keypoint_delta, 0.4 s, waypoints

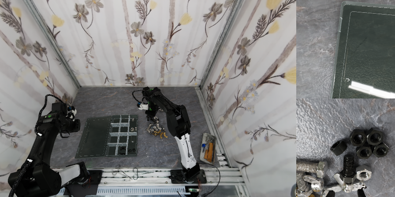R 26 811 510, 1 100 -1, 43 1 90, 22. L -441 725 366, -5 95 32, 99 0 17, 20. Camera 887, 0 77 64, 100 0 0

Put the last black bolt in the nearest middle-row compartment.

R502540502496501495504501506 L500500500495500499504500501
